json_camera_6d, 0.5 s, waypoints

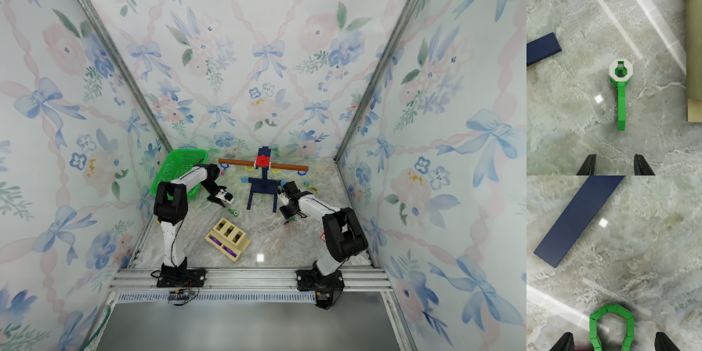R 135 195 933, -9 40 91, 85 -45 28, 55. L -209 155 947, 43 74 51, -53 67 -53, 28. Camera 898, 0 -63 -78
{"right": {"position": [0.135, 0.195, 0.933], "rotation": [-0.521, -0.801, 0.295, 0.849, -0.449, 0.280], "gripper": 0.055}, "left": {"position": [-0.209, 0.155, 0.947], "rotation": [0.733, 0.047, -0.678, -0.529, 0.667, -0.525], "gripper": 0.028}}

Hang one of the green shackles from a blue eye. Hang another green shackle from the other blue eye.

{"right": {"position": [0.133, 0.215, 0.960], "rotation": [-0.535, -0.658, 0.530, 0.845, -0.419, 0.332], "gripper": 0.056}, "left": {"position": [-0.195, 0.187, 0.967], "rotation": [0.745, 0.038, -0.666, -0.518, 0.662, -0.542], "gripper": 0.028}}
